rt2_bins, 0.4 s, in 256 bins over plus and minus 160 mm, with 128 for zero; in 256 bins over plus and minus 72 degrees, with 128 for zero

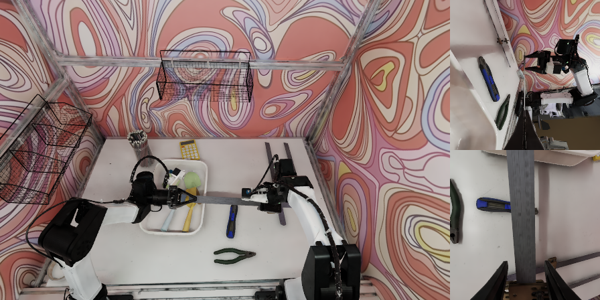R 309 -241 144, 25 34 -91, 97 -7 24, 51. L 319 13 156, -1 -100 -10, -23 -9 97, 1. Camera -77 -74 910, 64 -4 -76, -3 -100 3

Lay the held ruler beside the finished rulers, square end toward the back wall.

0 128 128 128 127 128 128 112 128 128 128 128 128 128 255
